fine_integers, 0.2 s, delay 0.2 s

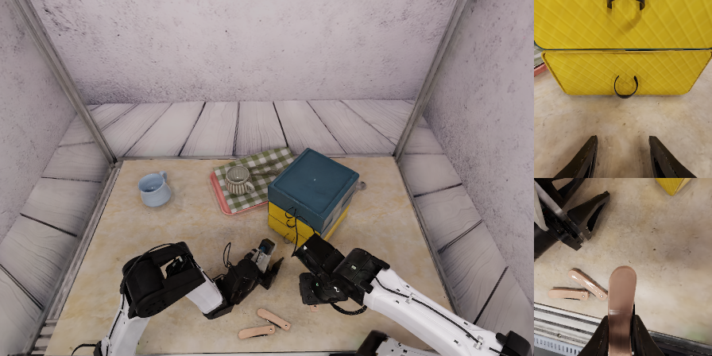R 149 -165 139, 23 19 -95, 12 -98 -17, 23. L 300 -75 30, 73 -59 -34, -63 -78 -2, 46. Camera -133 -57 890, 66 0 -75, -1 -100 -1
14904,-16486,13885,-29361,-1450,-3603,2263,30027,-7491,2993,21733,-7814,15298,4591

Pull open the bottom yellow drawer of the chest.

14863,-15936,14924,-28965,-1506,-3562,1796,30803,-8229,3881,21314,-7352,15782,4580
